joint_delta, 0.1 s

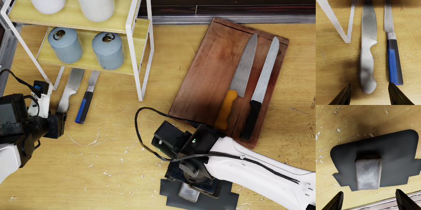R joints 54 98 69 -61 0 75, 174 -59 74, -1 -1 -100, -36 -93 1, 76. L joints 9 83 34 3 13 13, 359 329 64, 69 -10 -71, -14 -99 0, 53. Camera -3 -5 855, 44 5 -90, 3 -100 -4

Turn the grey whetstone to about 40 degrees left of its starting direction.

R499511473542501498501 L500500500500500500501
